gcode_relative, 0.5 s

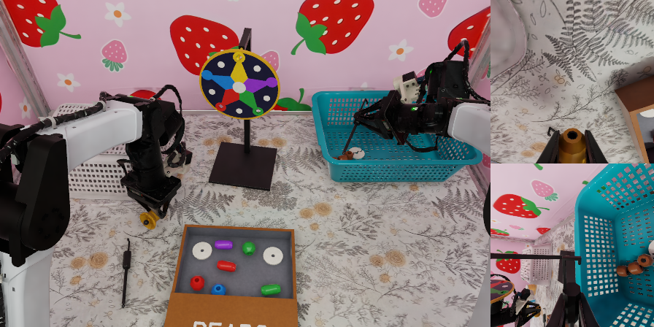R 529 -247 175, 59 64 -48, -2 -59 -81, 14. L 360 187 68, -6 2 -100, -50 -87 1, 25. Camera -119 0 714, 69 1 -73, 1 -100 0

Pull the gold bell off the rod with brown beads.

T1 G91 G1 X-50.6 Y29.2 Z-8.4 A1.7 B7.7 C3.2 S0.0
T2 G91 G1 X-0.3 Y0.3 Z-19.6 A-0.1 B0.2 C0.0 S22.1
